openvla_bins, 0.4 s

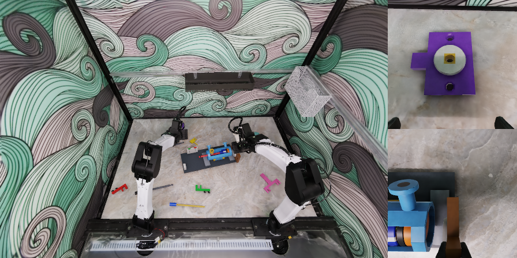R 256 113 936, -8 23 97, 97 -18 13, 12. L -109 31 1076, -2 -9 100, 100 -6 1, 92. Camera 905, -2 -64 -77

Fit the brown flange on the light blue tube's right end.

128 128 128 128 128 128 0 128 128 128 128 128 128 247
